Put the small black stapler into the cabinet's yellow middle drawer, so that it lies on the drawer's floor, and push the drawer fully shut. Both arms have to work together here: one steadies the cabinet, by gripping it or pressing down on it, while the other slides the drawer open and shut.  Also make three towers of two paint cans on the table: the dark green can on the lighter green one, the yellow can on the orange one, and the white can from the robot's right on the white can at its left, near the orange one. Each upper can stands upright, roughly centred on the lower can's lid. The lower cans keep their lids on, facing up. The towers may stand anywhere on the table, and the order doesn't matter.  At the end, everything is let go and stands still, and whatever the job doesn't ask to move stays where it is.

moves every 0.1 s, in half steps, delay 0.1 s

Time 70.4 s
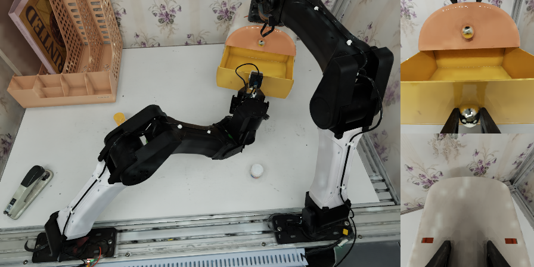C558 R548615425518563576597501476040 L537646383523509597597501476024

R498526496492500498500 L500504500500500502519
R498526496492500498500 L502494502
R498526496492500498500 L504488502
R498526496492500498500 L502488502
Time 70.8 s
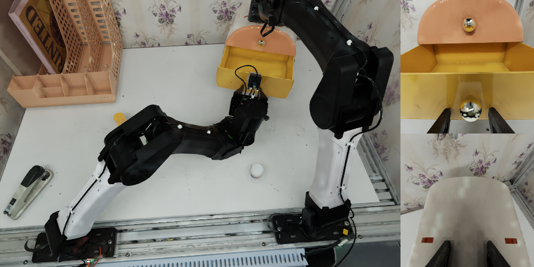C558 R548615425518563576597501476040 L537648383523512597597500477044

R498518496492500498500 L501488486
R498508496492500498500 L495490472
R498490494490500497500 L487498431498506506500
R498472494490502497500 L481490397492512508500
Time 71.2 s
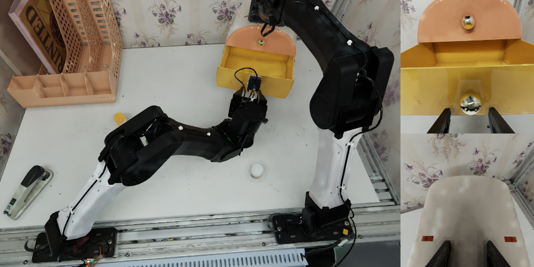C558 R548615424518565574597501476040 L536650380524512596597503476044

R511448473488506501500 L486474389481524513500
R525424449488508503500 L495466398471534517500
R554448417490510507500 L501482410461542524506
R581472402496514510500 L496514414452548534506
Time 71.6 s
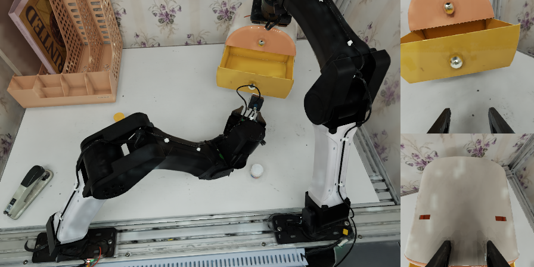C558 R549614416518577562597497477040 L535650363535525590592510462045

R598496393499516510505 L497546406446552541506
R606512389496514508505 L493562396442554547500
R588508420510512508505 L491562391441556549505
R575500438518508509500 L490552389442556547500
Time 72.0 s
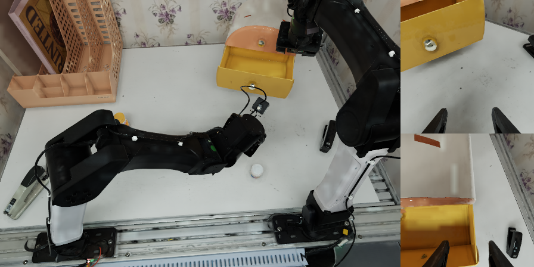C558 R564624394519588543595494470045 L535652353547547575580513441052

R571502451524506509500 L495532392446554543500
R572508466528506507500 L495518394448554539500
R571524474528506505505 L495510406456548534500
R571534482526504501505 L490510417462540530500
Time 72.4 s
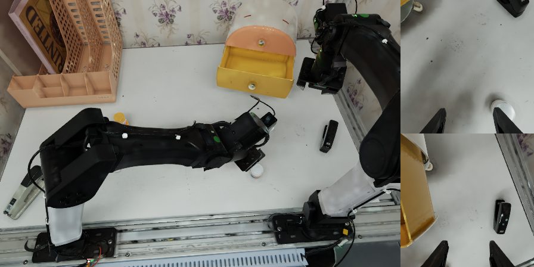C558 R578639369514596524592496462048 L534660337548577542557509419055

R573538490526502499500 L487514431471532527505
R574540496526502497500 L487518443475528523505
R570530510530500494500 L490520461481520517500
R567520523533496490500 L491520474487512513500
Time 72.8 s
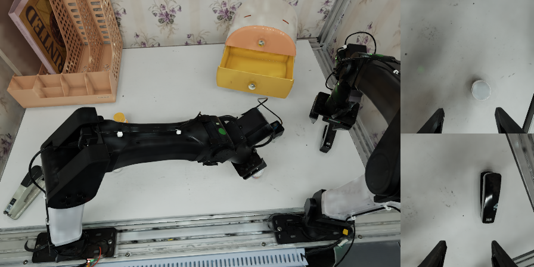C558 R587656351508599511590498456051 L533660328545586525544503410060

R556496547537494486500 L495512486492508510500
R551480561539494484500 L498506492496506506500
R542464572541494480500 L504500494
R538458576539494480500 L504502496
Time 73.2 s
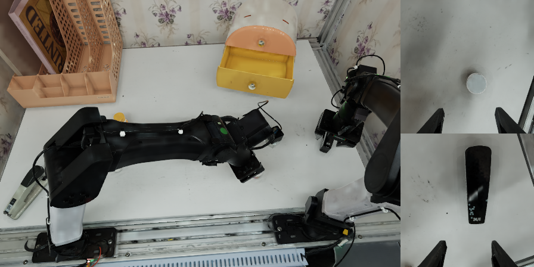C558 R591664345504600509589500455051 L532662326542588520541501409060

R536454576539496480500 L504502496
R536452576539496480500 L500502496
R536452574537498480500
R536452572537498480500
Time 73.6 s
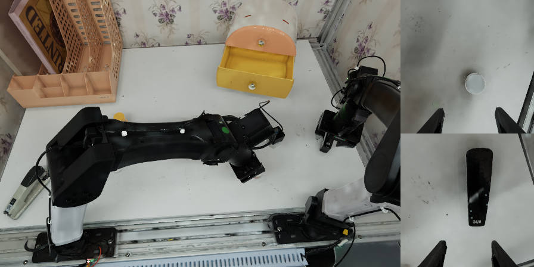C558 R591664345504599510590501456051 L532662326542589519540501408060

R535456568535498482500
R531462562529500483500
R525472551523500487500
R518484537516500491500
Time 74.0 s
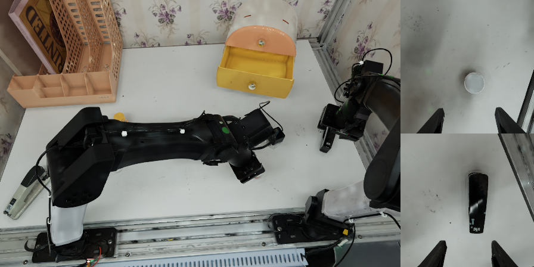C558 R593661350507598519590501457051 L532662326541589519540501408060

R511492523510500495500
R505496512506500496500
R504498506
hold
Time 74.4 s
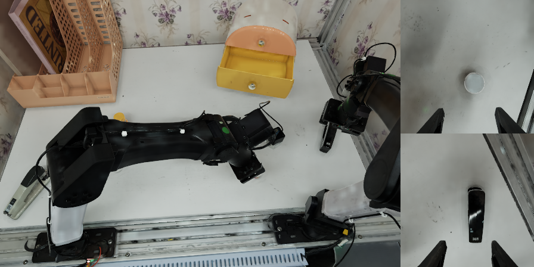C558 R595659354511596526590501457051 L532662326541589519540501408060

hold
R498502498
R498502496
R498502496
R498502496
R498502498
R498502498
R498502498
hold
R508512504 L516506503
R519522511 L530514506
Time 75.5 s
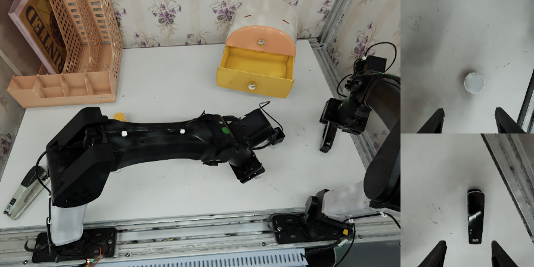C558 R596659355512596526590501457051 L532662326541589519540501408060

R527544515 L542534506
R527566519498498502500 L544556504
R515576515 L528562503
R507576510 L516560505
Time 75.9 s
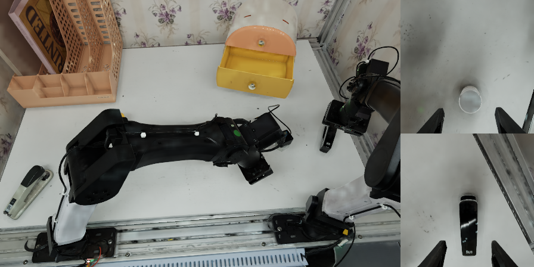C558 R600664356513596525590499456051 L539668326542589518538501407060

R501562510 L506544506
R501550510 L502538506500494498500
R501534510 L494534504
R500522508 L488532499
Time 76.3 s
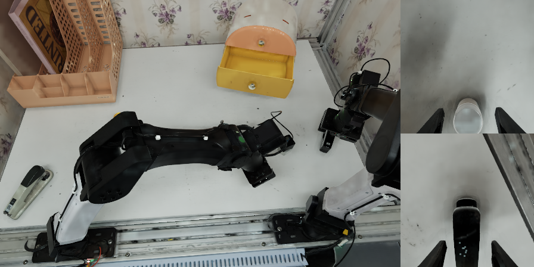C558 R600672356513596525590499457051 L542672327543588518538501407060

R500516504 L486526499498496504500
R498516500 L486522499
R496518498 L486522499
R494518496496498504500 L484522499498496504500
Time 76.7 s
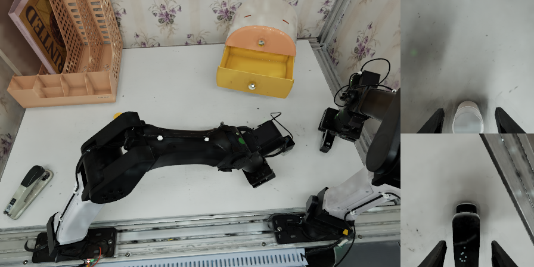C558 R601672358514595527590499457051 L542674327544588518538500407060

R494516496496498504500 L486520499498496504500
R494512496 L490512499
R496504500 L498504502
hold
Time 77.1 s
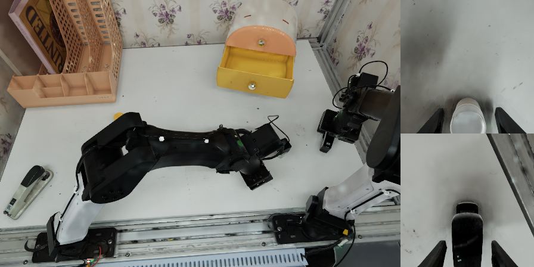C558 R600674357512596526591499458051 L540676326542589518539500408060

hold
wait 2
R500500500500500500495 L498500500500500500495
R500500500500500500495 L498500500500500500495
R500500500500500500490 L498500500500500500490
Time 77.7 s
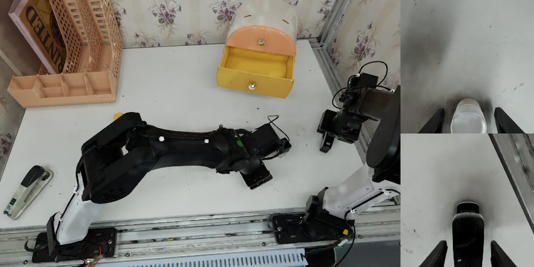C558 R600675357512596526591500458048 L540676326542589518539500408057

R500500500500500500490 L500498500500500500490
R500500500500500500490 L500498500500500500490
R500500500500500500490 L500498500500500500490
R500500500500500500490 L500498500500500500490
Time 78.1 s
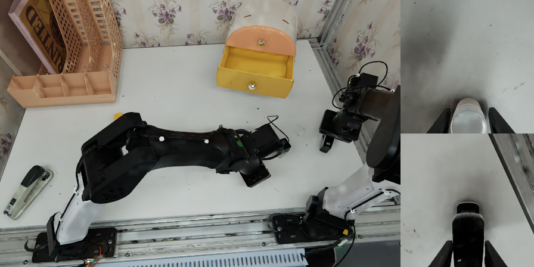C558 R600675357512596526591500458034 L540676326542589518539500408042

R500500500500500500490 L500498500500500500490
R500500500500500500490 L500498500500500500490
R500500500500500500490 L500498500500500500490
R500500500500500500495 L500498500500500500495
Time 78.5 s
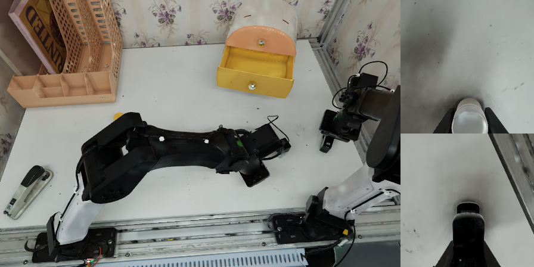C558 R600675357512596526591500458026 L540676326542589518539500408034

R500500500500500500495 L500498500500500500495
R498486502500492500495 L498484500500498500495
R498470502500486498505 L496468500500494500505
R494428506502466496500 L478430501500484500500
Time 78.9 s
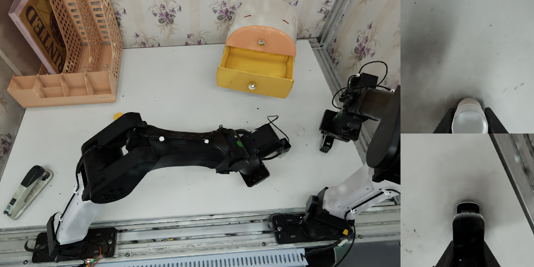C558 R600674357512596525591500459026 L540676326542589518540500408034

R490386509504448494500 L462392502502474500500
R481346523510432493500 L416382504502464498500
R469330526510420491500 L382384506504458494500
R445342525504414490500 L346422504502458496500
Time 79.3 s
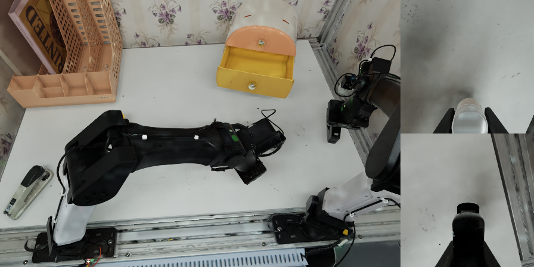C558 R600663359508595529597498477026 L535669326538590521548500412034

R425356522498410492500 L333456510502456498500
R405368525496408494500 L333478516502456498500
R400376531496408494500 L339480516504458496500
R396400535494410494500 L349472516506460492500
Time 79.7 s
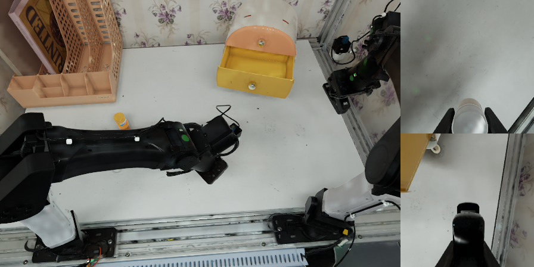C558 R590635370499593537596491525026 L504662325530591529567501426034

R392416537494412494500 L351468517508460490500
R386442540494412492500 L349470514508460492500
R382460546496412492500 L345478510506460494500
R377486552496414492500 L339484508504462498500
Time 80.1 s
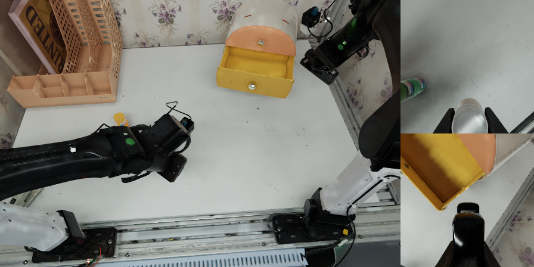C558 R574621381488593534575486565026 L479659327526589537582500442034

R375502558498416492500 L336490504502464500500
R389508550498428494500 L340492498500468502500
R406506541500438496500 L348496490498474502500
R435498523500454498500 L383498486496484502500
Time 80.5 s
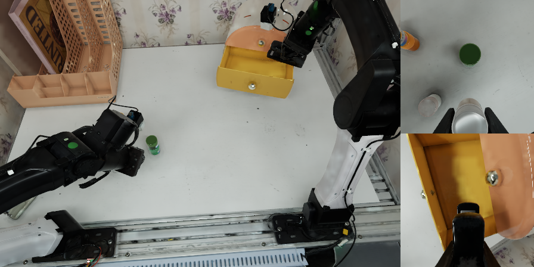C558 R555623393479594526542484589026 L451657330516588545594500466034

R455494510500466500500 L413502484496494504500
R474490497500480500500 L441504483494502502500
R484490491498488502500 L449504485496504502500
R489490487498494502500 L469502488
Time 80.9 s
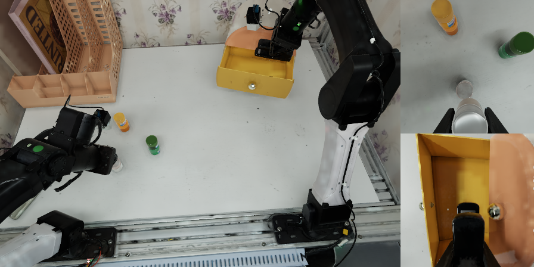C558 R549624397477594524527483595026 L434657329509588546598501478034

R488490491 L493500490500510500500
R490492492 L506498490500512498500
R490492492 L508498492500510498500
R490492494 L506498492500508498500
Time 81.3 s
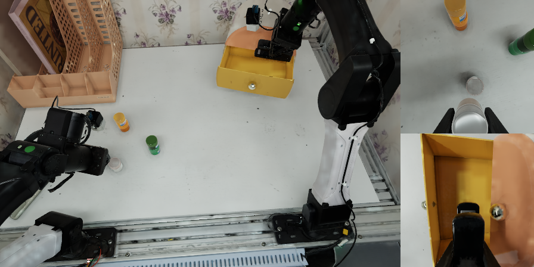C558 R549624396477595523526483595026 L431657329508589545598502479034

R492492496 L506498494502506498500
R496494498 L504498496
L504498496
hold
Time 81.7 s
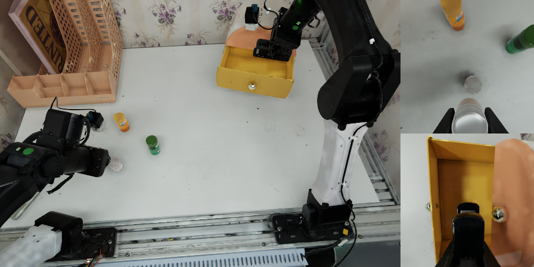C558 R548623395476594522525484595026 L431657328510589545597501476034

hold
hold
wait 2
R500514502 L503510512
R500530504498500502500 L509522522
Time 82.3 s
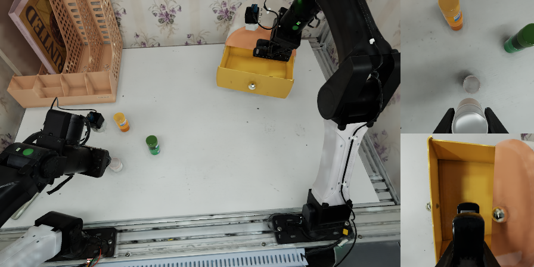C558 R547623395476594522525484596026 L432657328511589545597501475034

R498558508 L512538535
R495570514500498502500 L516548543
R493568518 L512540539506498498500
R495552524512498503500 L508526532508496496500
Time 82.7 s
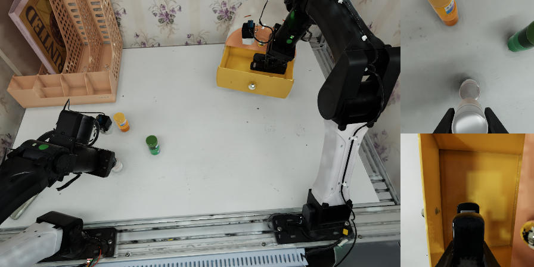C558 R547636394476596514524492597026 L434664330510591540596501473034

R497536524514500503500 L504510530512494497500
R497522524516500503500 L503510524510494497500
R499508522516500503500 L501508516506494498500
R499504516514500503500 L499504512504496498500
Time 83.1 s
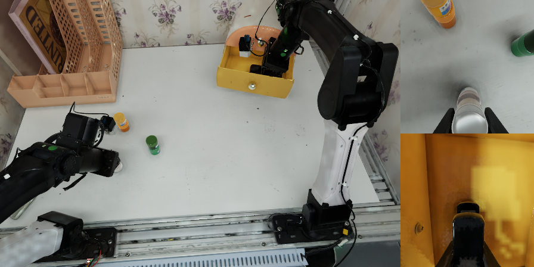C558 R547647396475596514524493597026 L434668332511590543596501473034

R499492512512500503500 L499498512504496498500
R502490506510500501500 L499500510
R502490504506500500500 L498500508
R502490502 L498500508
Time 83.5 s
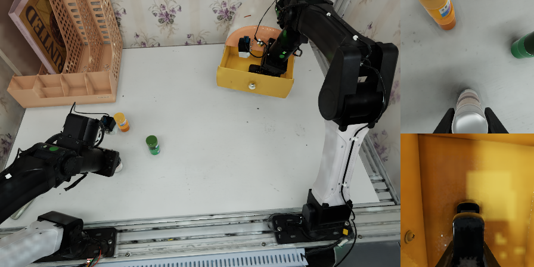C558 R546648397474595517524489596026 L435668333512589544596501473034

R502490500 L498500506
R502490500 L498500504
R502492500
R502492500
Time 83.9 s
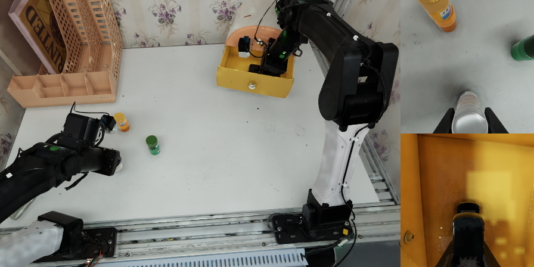C558 R546648397474595517524489596026 L435668333512589544597500474034

R502492500
R500492500
R500492500
R500494500
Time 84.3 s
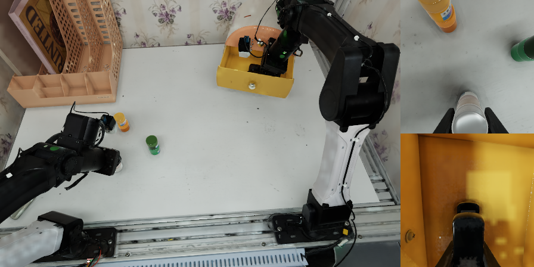C558 R546647397474595518524488596026 L435668334512589545597500474034

hold
hold
hold
R500500500500500500515 L500502500500500500521
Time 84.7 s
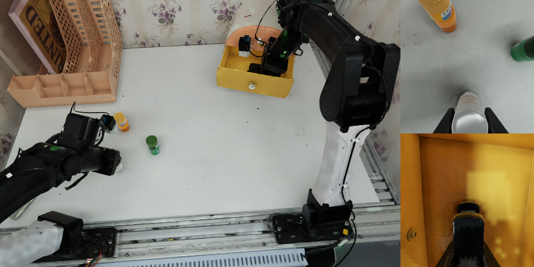C558 R546647397474595519524488596026 L435668334512589545597500474034

R500500500500500500515 L500502500500500500521
R500500500500500500510 L500502500500500500513
hold
hold
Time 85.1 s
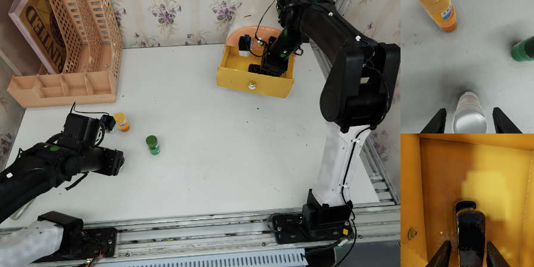C558 R546646397474595519524487596040 L435668334512589545597500474054

R500504500
R500488496 L498484498
R500474494 L498468496
R499436488 L502422492
R497402482 L506376494504500498500
R497384480504518504500 L555378515518500495500
R497386474503534510500 L597414523526500493500
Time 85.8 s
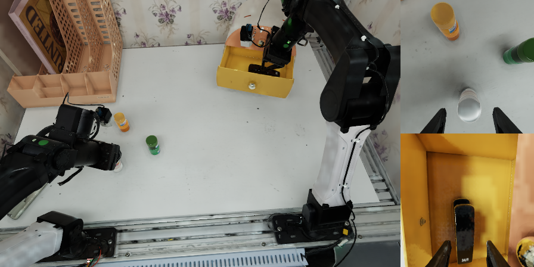C558 R546635398473594523524483596040 L436656335512587548597500475054

R497404474503554516500 L631466533528498493500
R497412486507568520500 L635476559539488490500
R500422502511578523500 L644468585549482482500
R503430516515584525500 L651454600559480477500
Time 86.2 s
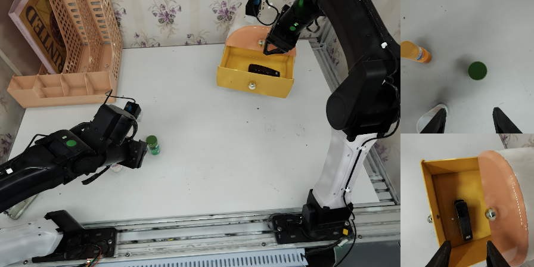C558 R545618395473590535546481587040 L457654336516582555594504467054

R506444534517588525500 L661434606566482471500
R510456549519590525500 L667428607568484469500
R513466567523592525500 L669428603566486467500
R516474577525594525500 L667430599566488469500
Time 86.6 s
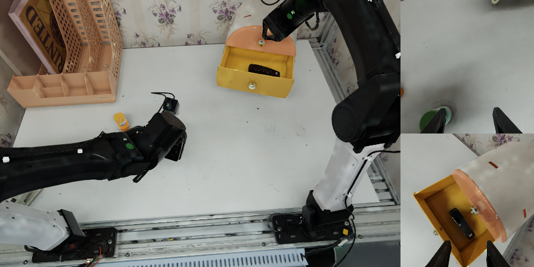C558 R544608397479583551577482561040 L481655348518566573595507470054

R519480591527594525500 L667432595564490469500
R521484601529594525500 L666432590564492471500
R522496611529594525500 L662432584561494473500
R522506617529594525500 L654432578559494477500
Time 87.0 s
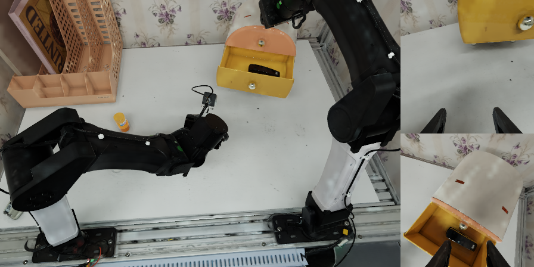C558 R545604407494576565596487524040 L508654361522543587596504473054

R523522605525584523500 L625436560551494481500
R523530591523574519500 L596442547543496484500
R523542565517554511500 L572450534535496488500
R520548549514536505500 L567458531528496491500
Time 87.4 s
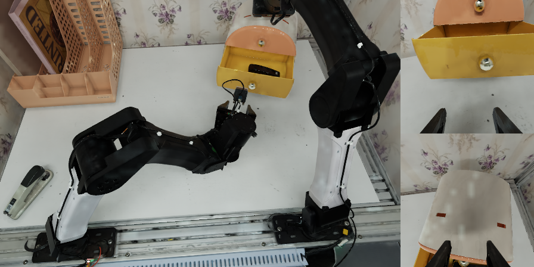C558 R546608419511571570599497488040 L528650370524521595597502475054

R514546535512522503500 L547468518520498495500
R509542526510516501500 L528476507514500499500
R509524522512512499500 L512482501508500500500
R509522516510510499500 L510484501506500498500
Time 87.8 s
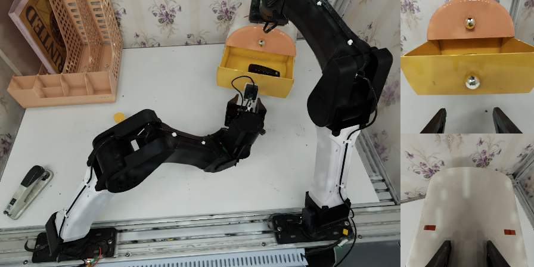C558 R547615423515569571598499480040 L533647373524512596597501476054

R509528512506510496500 L510488501
R510534508502508496500 L510490501
R510534508498508496500 L510492501
R508534504496508496500 L508496500
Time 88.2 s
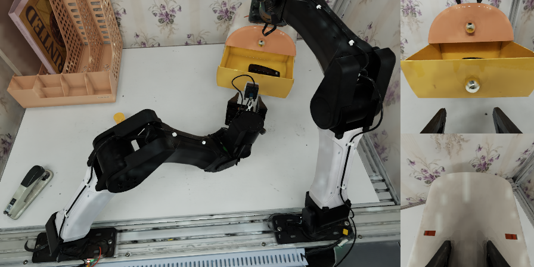C558 R548615424515566574598501479040 L534646373523510597597501476054

R508534504494506496500 L506500498
R508534504494506496500 L502502500
R508534504494506496500
R508534504494506496500
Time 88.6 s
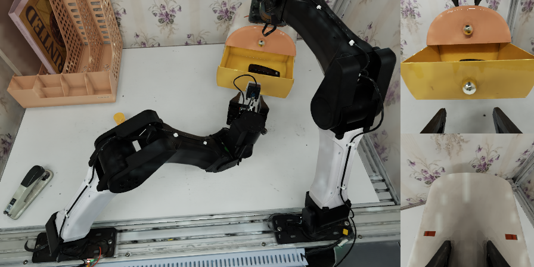C558 R548615424516565574598501479040 L535645373524509597597501476054

R506534504494506496500
R506532502494506498500
R504532500492504498500
R502532500492502498500
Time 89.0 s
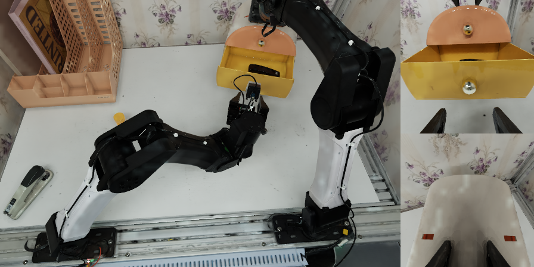C558 R548615424517564575597501476040 L535645373524509597597501476054

R502532498492500498500
R500530498490500497500
R498530496490498497500
R496530494488498497500
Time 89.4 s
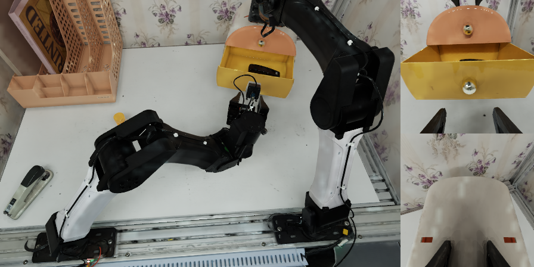C558 R548615425519563575597501475040 L535645373524509597597501476054

R498528496490498497500
R498528494490498497500
R498526496490498499500
R498526494490498499500
R498526494490498499500
R496526494490498499500
R496526494490498497500
R496526494490498499500
R498526494490498499500
R498526494490498499500
R498526494490498499500 L503502512
R496526494490498499500 L507502524
R498526494490498499500 L512502541
R496526494490498499500 L509504555
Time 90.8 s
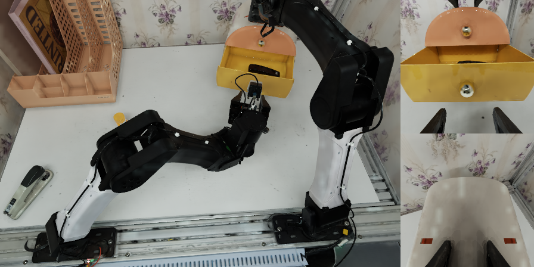C558 R548615425519563576597501475040 L536645374524509597597500476054

R498526494490498497500 L509506565
R496526494490496497500 L511508565
R498526494490498499500 L515510569498502506500
R498526494490498499500 L518512571498504508500
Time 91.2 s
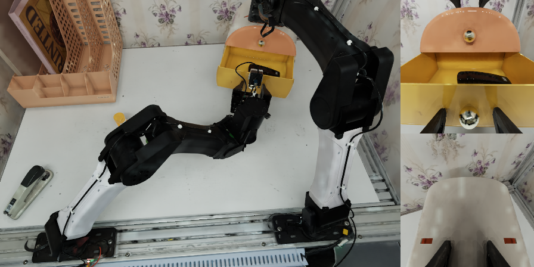C558 R548615425519563576597501475040 L538644385522508597597499478054

R496526494490498499500 L520512577498504508500
R496526494490496499500 L518512581498504508500
R496526494490498499500 L516512583498504508500
R498526494490498497500 L516514581496504508500
